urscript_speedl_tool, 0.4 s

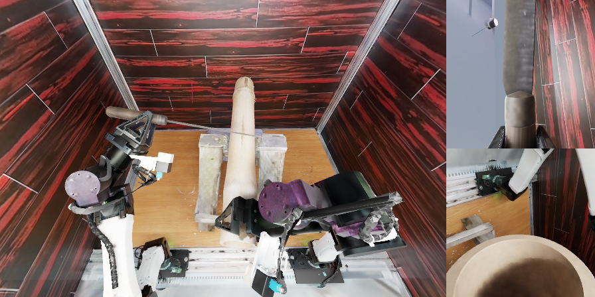R 24 434 120, -70 71 7, -71 -70 7, 89. L -180 297 335, 59 -45 67, -5 81 59, 25. Camera 878, -1 78 63, 100 1 0

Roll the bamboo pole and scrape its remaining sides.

speedl(in_tool([-0.001, 0.000, -0.002, 0.00, 0.00, 0.00]), a=5) # right
rq_move(1) # right
speedl(in_tool([0.000, 0.000, 0.000, 0.00, 0.00, 0.00]), a=5) # left
rq_move(255) # left
